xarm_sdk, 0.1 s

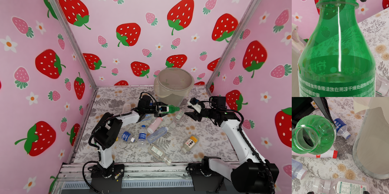R 299 -210 239, 53 65 -55, 82 -54 15, 52. L 340 -86 188, 16 -96 -25, -85 0 -53, 57. Camera -118 62 883, 64 0 -77, -1 -100 -1
right.set_servo_cartesian([298.5, -210.1, 238.5, 164.4, -55.2, 69.5])
right.set_gripper_position(461)
left.set_servo_cartesian([340.3, -85.5, 188.4, -115.2, -54.0, -149.7])
left.set_gripper_position(509)

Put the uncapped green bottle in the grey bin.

right.set_servo_cartesian([283.0, -186.3, 275.6, 167.0, -72.0, 64.5])
right.set_gripper_position(464)
left.set_gripper_position(456)
